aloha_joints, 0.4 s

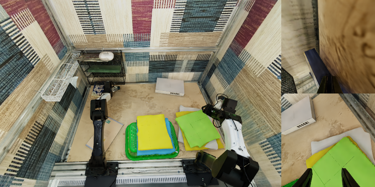R joints -27 64 52 -36 -19 11, 303 -400 186, 69 0 -72, -38 -86 -35, 50. L joints 2 153 118 2 -19 86, 682 377 14, 78 35 -53, -53 -9 -84, 9. Camera -112 60 890, 63 -1 -77, -3 -100 -1
[0.030, 2.664, 2.055, 0.037, -0.328, 1.495, 0.10, -0.480, 1.124, 0.902, -0.627, -0.335, 0.185, 0.54]

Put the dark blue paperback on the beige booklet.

[0.160, 2.633, 2.015, 0.038, -0.171, 1.617, 0.10, -0.480, 1.124, 0.902, -0.627, -0.335, 0.185, 0.56]
